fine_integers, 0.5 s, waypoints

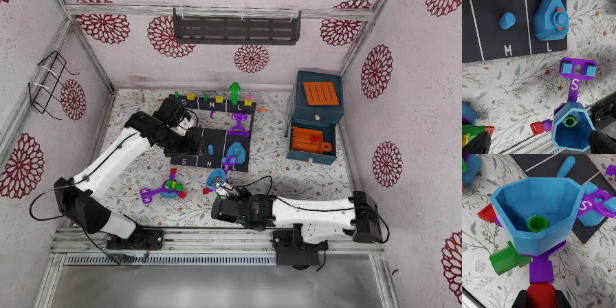R 124 -48 164, 60 25 -76, 64 -71 28, 23. L 257 89 229, 12 -45 -88, -18 -88 43, 88. Camera -150 -33 972, 48 -1 -88, 0 -100 2
12421,-4836,16427,26801,11850,10775,2303,25735,8857,22891,26645,-2037,2183,8800

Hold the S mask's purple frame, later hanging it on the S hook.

10691,247,16916,22816,16412,14313,0,24491,8663,22121,26896,-1148,669,8740
